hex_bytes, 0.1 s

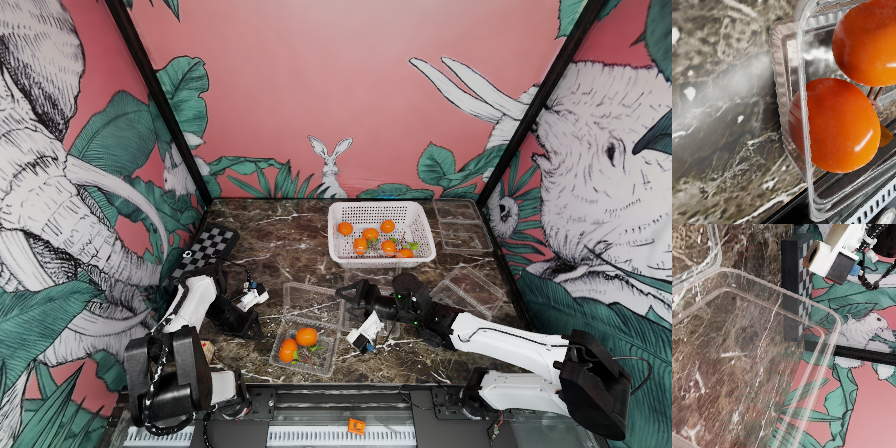R 36 696 323, -88 37 31, -34 -93 14, 80. L -199 787 264, 50 85 -17, 81 -53 -26, 15. Camera 882, 1 77 64, 100 -1 0

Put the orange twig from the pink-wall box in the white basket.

80D7987A18B07DA81D2627FF8027F9800800800D5A
